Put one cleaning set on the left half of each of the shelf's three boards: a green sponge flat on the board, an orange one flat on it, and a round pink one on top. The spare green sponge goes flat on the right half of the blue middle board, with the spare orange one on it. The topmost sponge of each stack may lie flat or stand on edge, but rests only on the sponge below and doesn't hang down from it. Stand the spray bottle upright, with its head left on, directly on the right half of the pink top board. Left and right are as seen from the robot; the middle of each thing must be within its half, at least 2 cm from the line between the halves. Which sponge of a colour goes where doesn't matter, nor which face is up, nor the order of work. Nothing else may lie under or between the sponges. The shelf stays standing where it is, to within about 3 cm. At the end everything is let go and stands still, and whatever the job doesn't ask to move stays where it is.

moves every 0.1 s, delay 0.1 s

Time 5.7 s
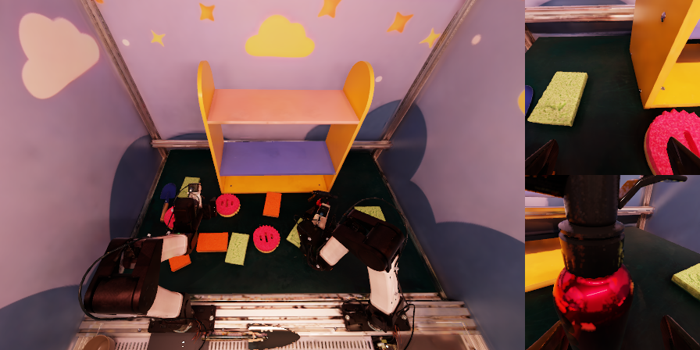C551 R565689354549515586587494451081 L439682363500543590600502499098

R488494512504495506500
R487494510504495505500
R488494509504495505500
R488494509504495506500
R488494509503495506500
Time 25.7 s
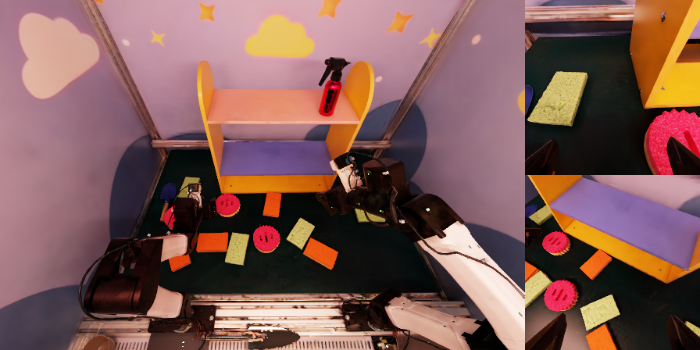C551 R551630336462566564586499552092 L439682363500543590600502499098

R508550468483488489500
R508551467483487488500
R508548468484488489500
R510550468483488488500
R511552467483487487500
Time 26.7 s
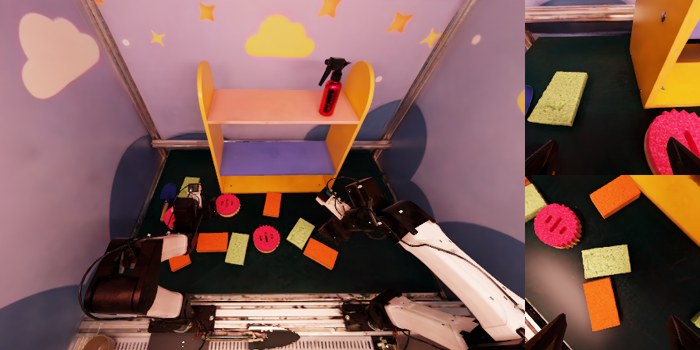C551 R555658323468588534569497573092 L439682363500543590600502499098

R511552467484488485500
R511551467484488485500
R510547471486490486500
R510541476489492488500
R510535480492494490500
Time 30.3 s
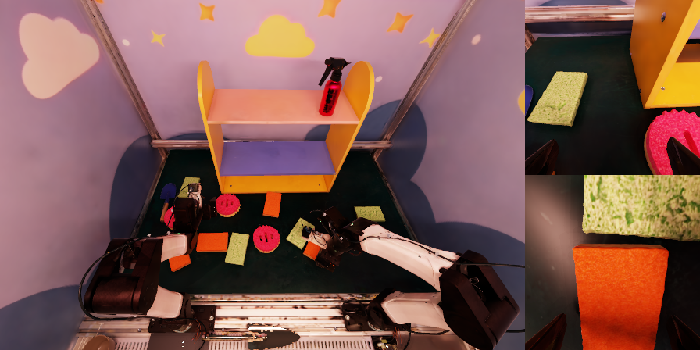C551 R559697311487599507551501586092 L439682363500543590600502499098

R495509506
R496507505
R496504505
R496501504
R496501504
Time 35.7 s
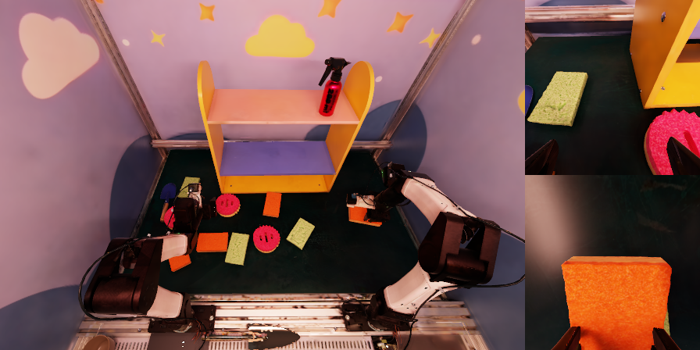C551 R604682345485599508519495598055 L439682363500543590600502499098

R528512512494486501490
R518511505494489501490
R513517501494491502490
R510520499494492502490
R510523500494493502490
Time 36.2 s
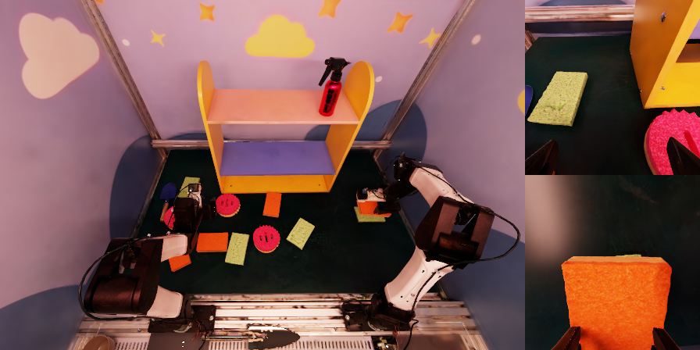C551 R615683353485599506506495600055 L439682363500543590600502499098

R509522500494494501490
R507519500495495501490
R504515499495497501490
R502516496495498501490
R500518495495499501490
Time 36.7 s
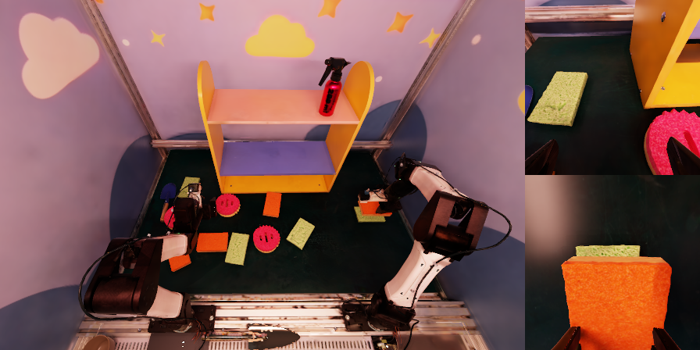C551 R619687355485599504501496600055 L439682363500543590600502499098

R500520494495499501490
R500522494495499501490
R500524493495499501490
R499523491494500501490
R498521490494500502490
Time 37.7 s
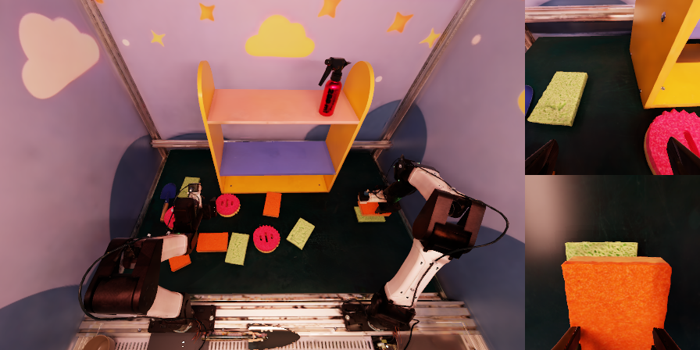C551 R619690356485599504500496600055 L439682363500543590600502499098

R498510493496500501490
R499504495
hold
hold
hold
R501500499499500499540
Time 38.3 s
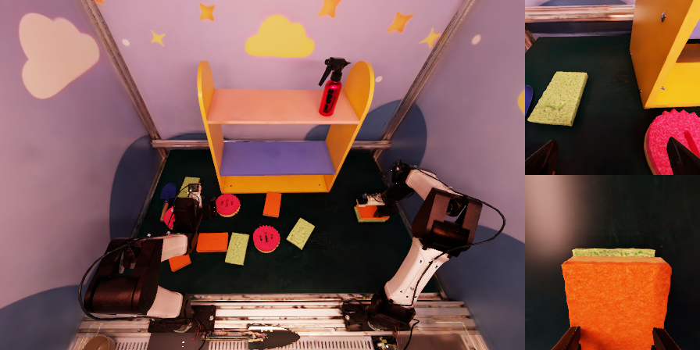C551 R619694354483599500500500600055 L439682363500543590600502499098

R501499500500500499540
R501499500500500499531
R500499500
R500499500
hold
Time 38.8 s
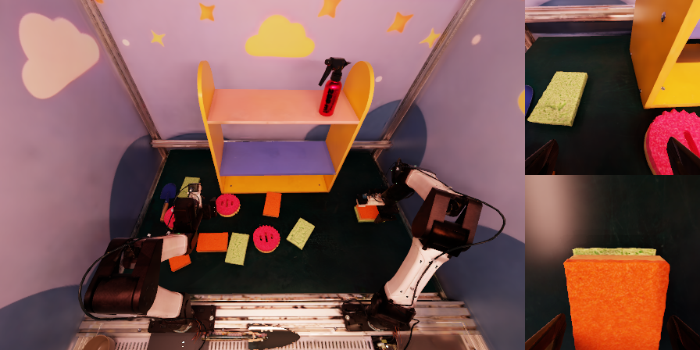C551 R619694354484599500500500600093 L439682363500543590600502499098

hold
R501489500500502501500
R502478500500503501500
R502469500500510503500
R502462503502516504500
R499465502503523506500
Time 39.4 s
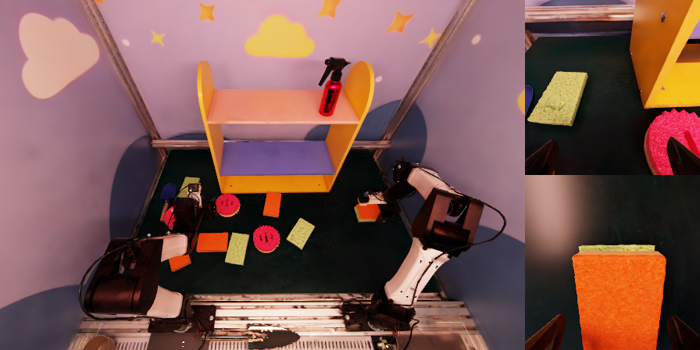C551 R619691354483599499503502600093 L439682363500543590600502499098

R494466502504526507500
R492469504505528508500
R490473505506528508500
R490478504505529509500
R490482504506529509500
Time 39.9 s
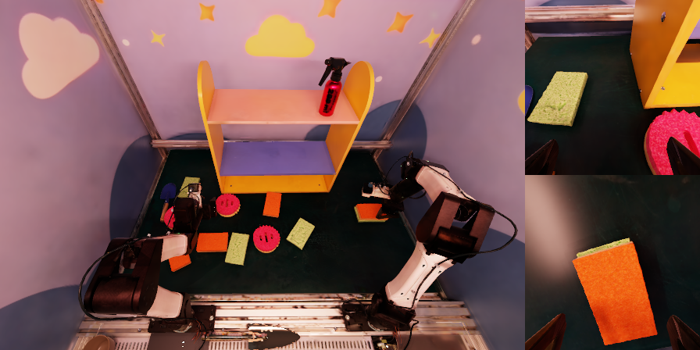C551 R619683353479598505532502595093 L439682363500543590600502499098

R492483507508530508500
R493483509509530507500
R494482512511530507500
R495483514511530506500
R495484514512529506500
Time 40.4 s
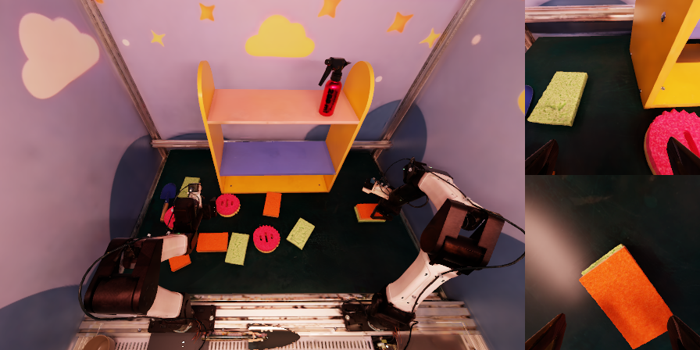C551 R616682351476596514562504578093 L439682363500543590600502499098

R495484515512529506500
R495484516513529505500
R494483517514529505500
R495483518515529504500
R495483519515528504500
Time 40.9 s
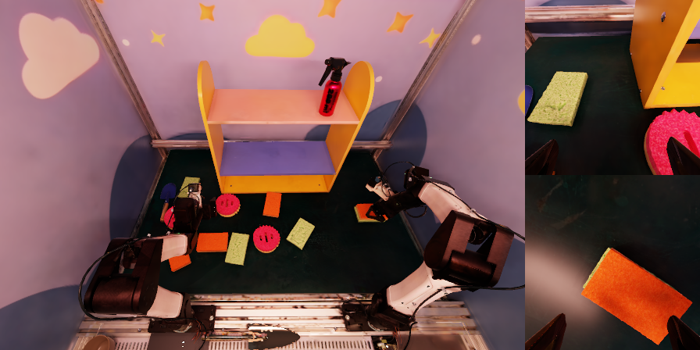C551 R614682350480594527586503552093 L439682363500543590600502499098

R496484520515528502500
R498484520515529501500
R499484519515529500500
R501483520516530500500
R502482521516530499500
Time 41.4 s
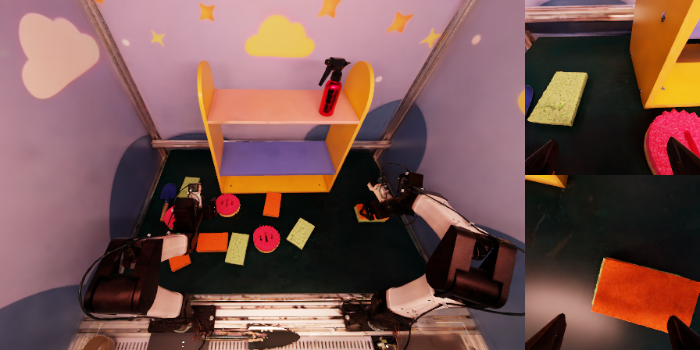C551 R610683350489592538598503521093 L439682363500543590600502499098

R503482521516530498500
R503482520517530498500
R503482520517530498500
R504481519518531497500
R504480520518531497500
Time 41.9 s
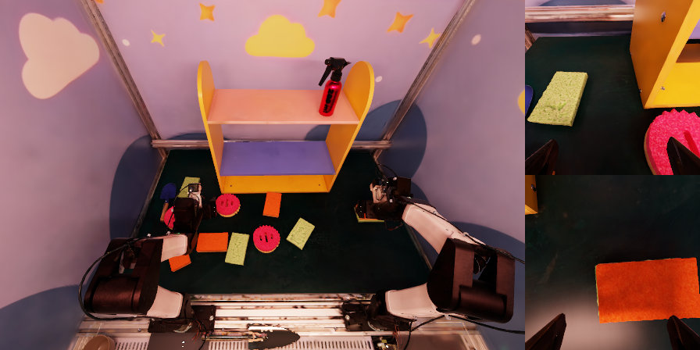C551 R608684350505589545599500489093 L439682363500543590600502499098

R504480519518531496500
R505480519519531496500
R505480518519531496500
R505481517518532495500
R505482516518532495500
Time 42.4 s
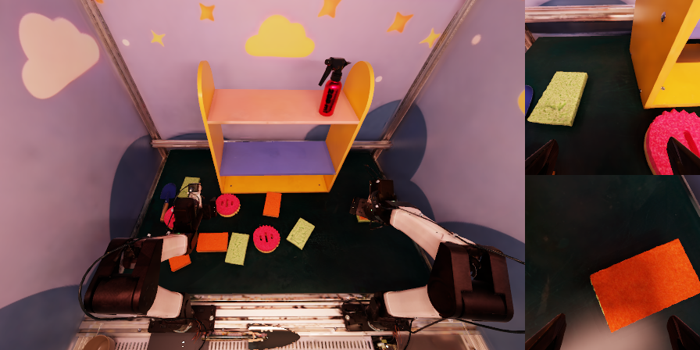C551 R606685351525585546590496458093 L439682363500543590600502499098

R505486515517532495500
R506488515516532495500
R506486515516533494500
R505484516516532493500
R505483515516532493500
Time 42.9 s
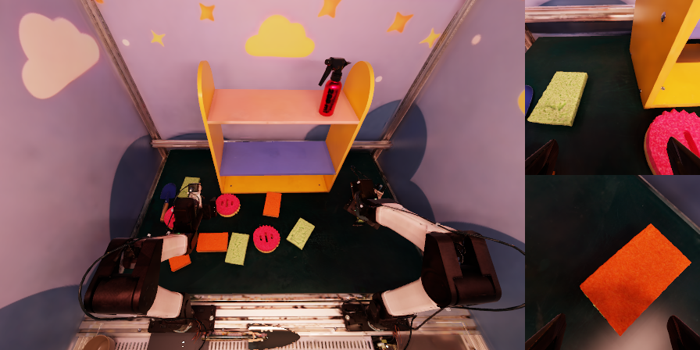C551 R606687351546579540571494430093 L439682363500543590600502499098

R505486511515532493500
R505488509513532492500
R504490507512531492500
R504491505511529491500
R505491502510526491500
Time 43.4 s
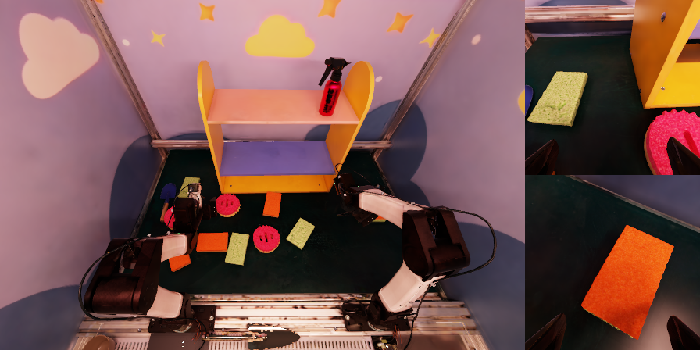C551 R605687354563573525542495410093 L439682363500543590600502499098

R505491501509523492500
R505491502508520492500
R504492502507517492500
R504494502506516492500
R505495502506515492500
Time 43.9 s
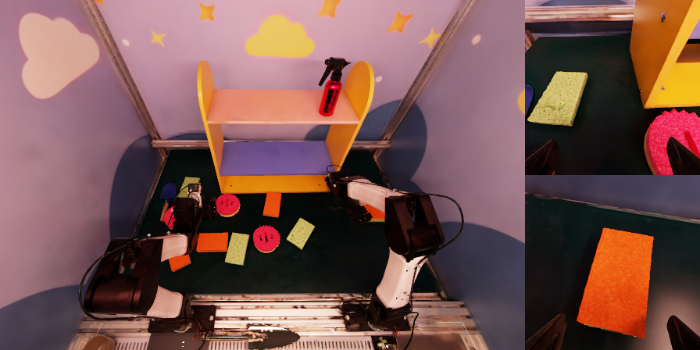C551 R606689354572568510517497402093 L439682363500543590600502499098

R506496502505512493500
R507496502505509493500
R509496503504507494500
R509497505504506494500
R508496506504505494500
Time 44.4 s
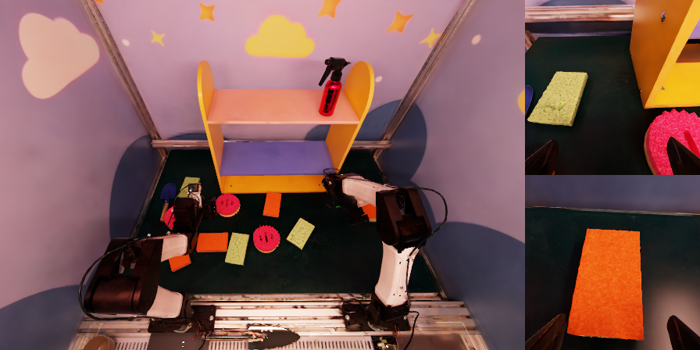C551 R607691353575566502505497400093 L439682363500543590600502499098

R508495506504503495500
R507493506504502495500
R506492506503501495500
R506492506503501495500
R506492507503501495500
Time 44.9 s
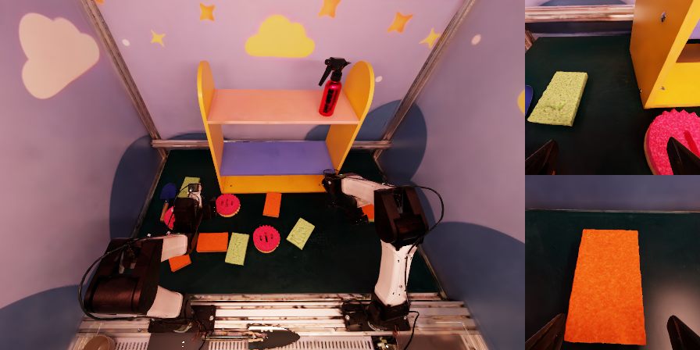C551 R608692353576565500502498400093 L439682363500543590600502499098

R505493506503500496500
R503496503
R502498501
hold
hold
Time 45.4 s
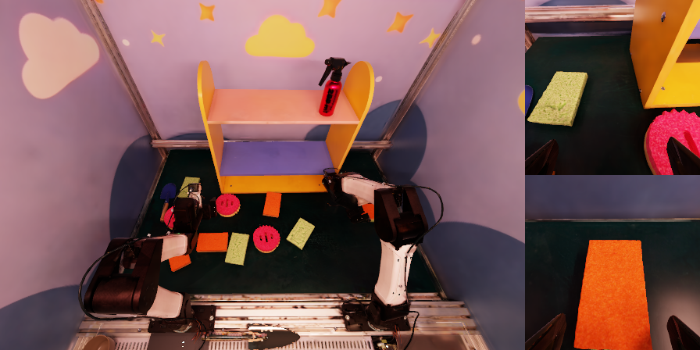C551 R609690354579562501501500400093 L439682363500543590600502499098

hold
hold
R508508500
R515514501
R519518500
R518516501
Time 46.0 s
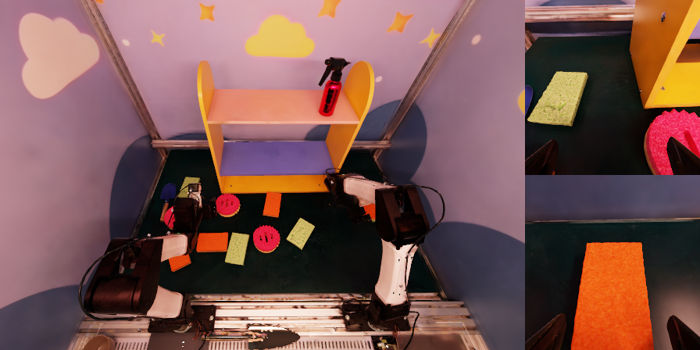C551 R612692354579562501500501400093 L439682363500543590600502499098

R513514503
R509512504
R507510504
R506509503
R506509501
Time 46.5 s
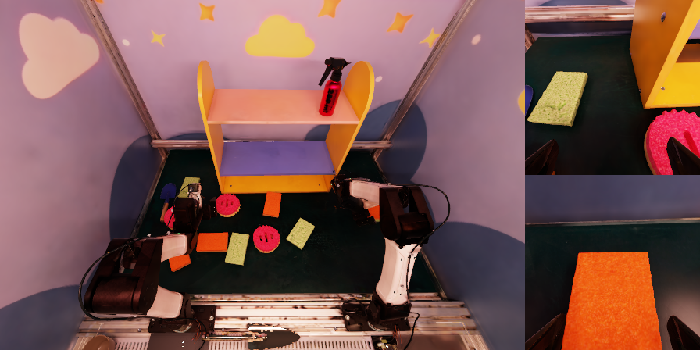C551 R617696355578562501500502400093 L439682363500543590600502499098

R506510500
R506510500
R505509500
R503508500
R501506499
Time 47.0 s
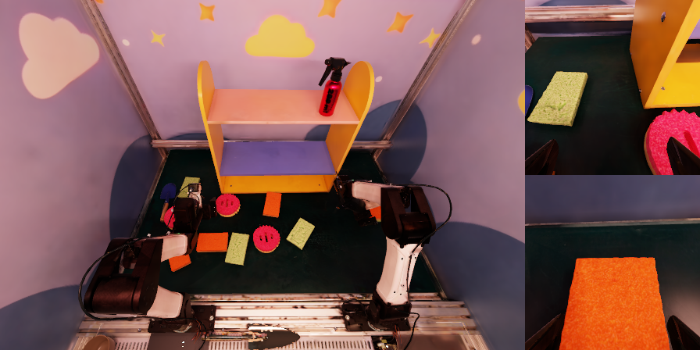C551 R620698355578562502500503400093 L439682363500543590600502499098

R500505499
R500505498
R500505498
R500505498
R500503499
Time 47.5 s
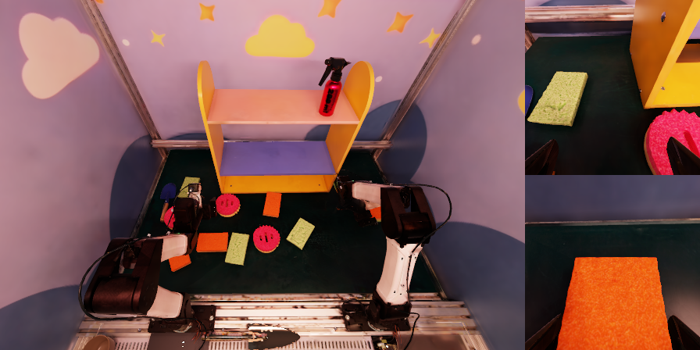C551 R620698355578562502501502400093 L439682363500543590600502499098

hold
hold
hold
R500500500500501500460
R500500500500501500460
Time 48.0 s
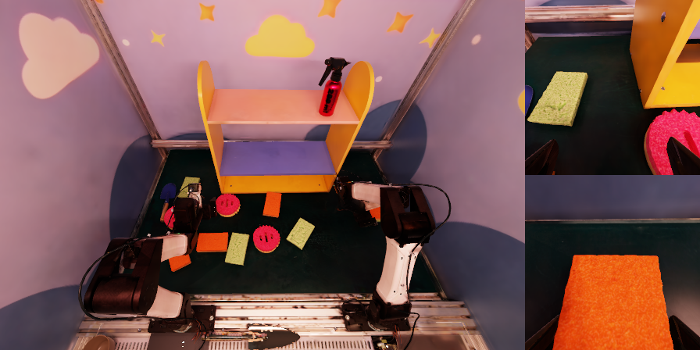C551 R620699355578562502502501400084 L439682363500543590600502499098

R500500500500500500460
R500499500500500500460
R499499500500500500460
R499499500500501500460
R500499500500501500460
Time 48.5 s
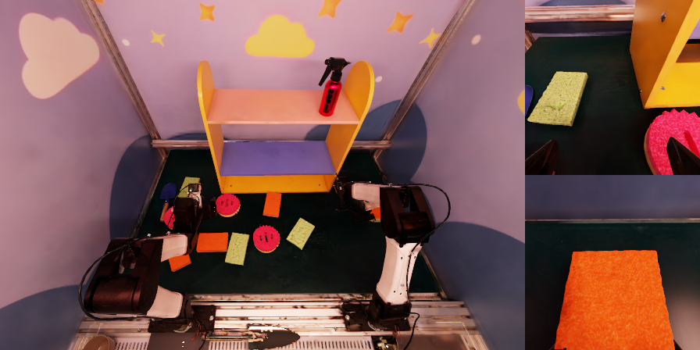C551 R620699355579562501501500400057 L439682363500543590600502499098

R498490500500500500490
R497481500501499500490
R489468498501494501490
R481455496502489501490
R483459497503490501490
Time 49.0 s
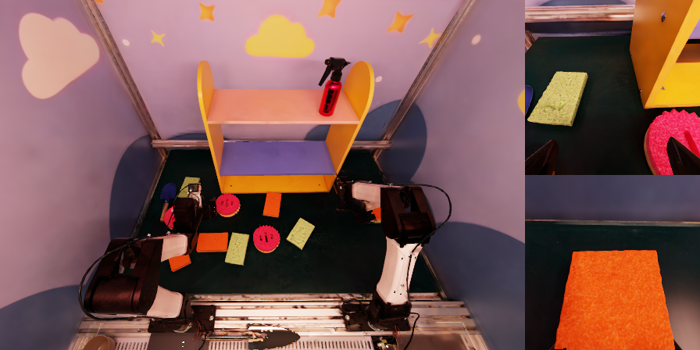C551 R620697353579562501502498400057 L439682363500543590600502499098

R487472498502492501490
R495489498500496500490
R497498496
R498497498
R498496499
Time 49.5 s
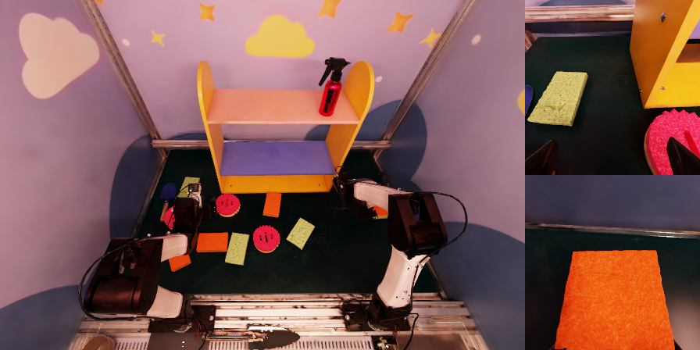C551 R616689353578562508509501400057 L439682363500543590600502499098

R499496499
R499495500
R499495501
R499495502
R499497501
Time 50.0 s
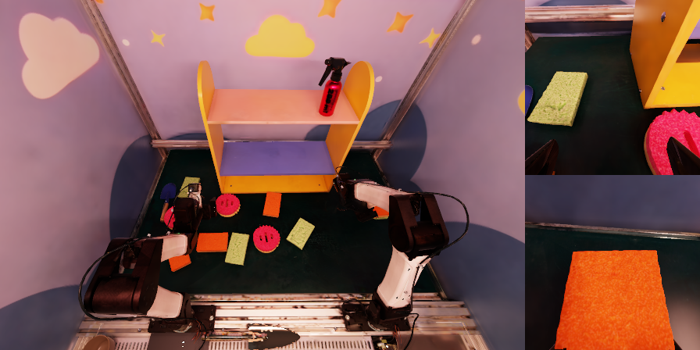C551 R616688352578562508510500401057 L439682363500543590600502499098

hold
hold
hold
R489492499500495500490
R480484498500491500490
R465473500500484500490
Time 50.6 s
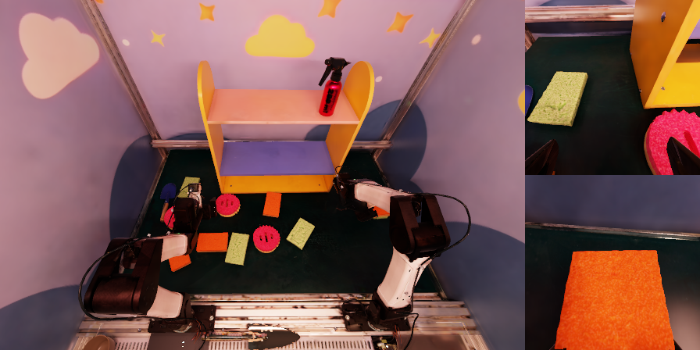C551 R614687352578562510513500401057 L439682363500543590600502499098

R455466502500480499490
R449464504499477499490
R448465504498477498490
R449465507498477498490
R448462512499477498490
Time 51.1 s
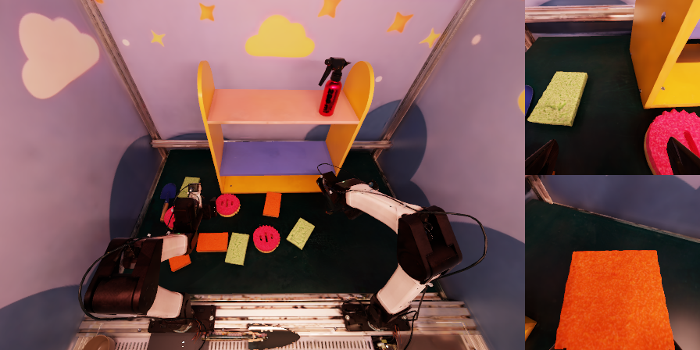C551 R594674353571562534541502409057 L439682363500543590600502499098

R448461517500476498490
R448461520501476498490
R454467521500478498490
R458471523501479499490
R464476522501482500490
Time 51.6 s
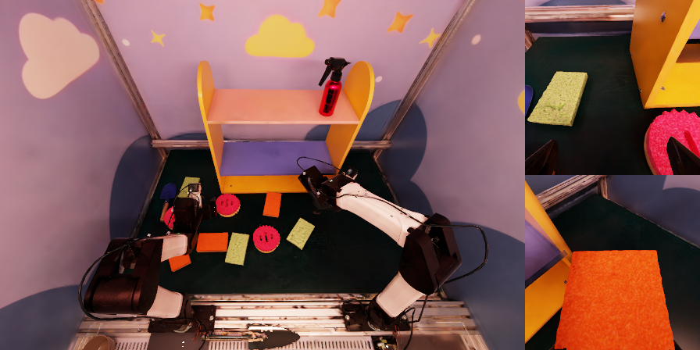C551 R573661358559560554568500426057 L439682363500543590600502499098

R464479527501482501490
R461480533502481502490
R461484535502481503490
R462493541501481503490
R462500547500481503490
